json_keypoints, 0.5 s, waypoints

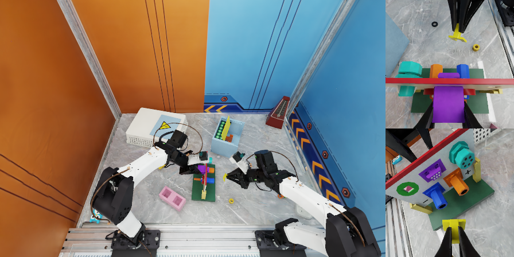R 232 -105 129, 23 79 -57, 81 -48 -33, 11. L 261 37 143, -4 -70 -71, -100 7 -1, 34. Camera -127 61 900, 64 0 -77, 0 -100 0
{"right": {"points": [204.1, -199.9, 197.2, 219.6, -98.0, 133.8, 244.7, -112.9, 123.5]}, "left": {"points": [265.7, 120.7, 228.2, 234.0, 38.4, 142.5, 287.7, 34.8, 143.0]}}

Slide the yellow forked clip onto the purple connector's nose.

{"right": {"points": [232.8, -177.1, 202.0, 239.0, -60.4, 173.1, 258.7, -63.7, 170.9]}, "left": {"points": [265.7, 120.7, 228.3, 250.9, 37.3, 142.8, 270.9, 35.9, 143.0]}}
